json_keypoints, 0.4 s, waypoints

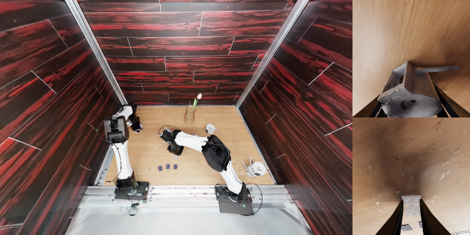R 233 49 13, -1 -1 -100, -35 -94 1, 32. L 433 388 23, -1 0 -100, 93 36 -1, 72. Camera -58 26 795, 63 4 -78, 5 -100 -1
{"right": {"points": [234.0, 50.9, 133.3, 242.0, 73.9, 13.0, 223.8, 24.9, 13.7]}, "left": {"points": [433.8, 388.5, 143.2, 475.6, 404.4, 22.8, 390.0, 371.6, 23.7]}}

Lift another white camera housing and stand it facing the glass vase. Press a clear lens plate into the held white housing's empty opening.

{"right": {"points": [235.2, 48.4, 155.9, 241.6, 67.3, 35.7, 227.1, 28.3, 36.0]}, "left": {"points": [433.6, 388.3, 170.0, 456.2, 396.1, 49.6, 408.3, 378.2, 50.4]}}
